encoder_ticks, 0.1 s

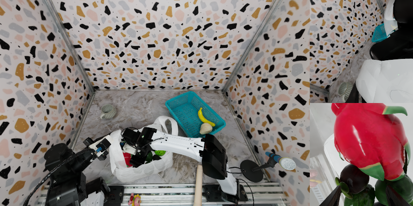R joints 68 124 105 -60 -11 -2, 144 136 87, -11 23 -97, 94 -30 -18, 70. L joints 24 19 38 -38 56 51, 184 235 298, 82 -54 -18, -54 -63 -56, 6. Camera -54 60 794, 64 -2 -77, -1 -100 1
2822,3461,3241,1361,1924,2023,70,2323,2269,2482,1612,2685,2629,6

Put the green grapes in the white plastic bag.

2803,3378,3271,1330,1955,1845,71,2322,2267,2483,1624,2683,2634,0
